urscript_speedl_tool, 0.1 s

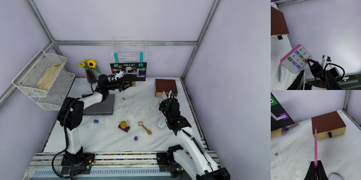R 210 667 443, 4 46 89, 96 22 -16, 4. L -31 608 555, 99 -6 13, -3 -98 -19, 32. Camera 881, 1 78 63, 100 -1 0

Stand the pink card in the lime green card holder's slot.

speedl(in_tool([-0.049, 0.074, -0.035, -0.08, -0.66, -1.10]), a=5) # right
rq_move(255) # right
speedl(in_tool([0.000, 0.000, 0.000, 0.00, 0.00, 0.00]), a=5) # left
rq_move(166) # left
